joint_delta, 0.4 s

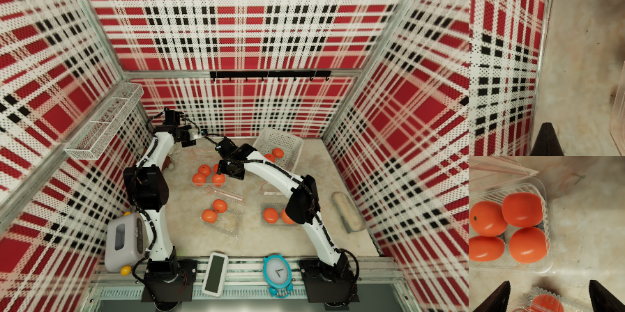R joints 46 135 131 -65 4 55, 382 80 132, 29 20 -94, -13 -96 -25, 80. L joints 1 124 116 -40 22 82, 571 256 198, 61 -37 -70, -78 -14 -61, 0. Camera -51 54 796, 64 0 -77, -1 -100 0

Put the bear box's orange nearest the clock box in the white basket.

L502493502503498496500
